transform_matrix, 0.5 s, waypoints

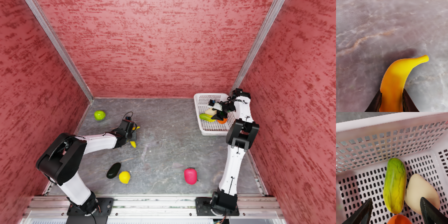R 518 -380 92, 28 50 -82, 95 -25 17, 66. L 394 179 26, 62 3 -79, 2 -100 -2, 23. Camera -51 -62 800, 63 0 -77, 0 -100 1
right matrix: 0.119 0.954 0.275 0.518 0.832 -0.247 0.497 -0.380 0.542 0.170 -0.823 0.092; gripper: 0.066
left matrix: 0.788 0.017 0.615 0.394 -0.001 -1.000 0.029 0.179 0.616 -0.023 -0.788 0.026; gripper: 0.023

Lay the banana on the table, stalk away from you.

right matrix: 0.118 0.954 0.276 0.518 0.831 -0.247 0.498 -0.380 0.543 0.171 -0.822 0.092; gripper: 0.065
left matrix: 0.774 -0.004 0.633 0.400 -0.001 -1.000 -0.004 0.171 0.633 0.002 -0.774 0.025; gripper: 0.058
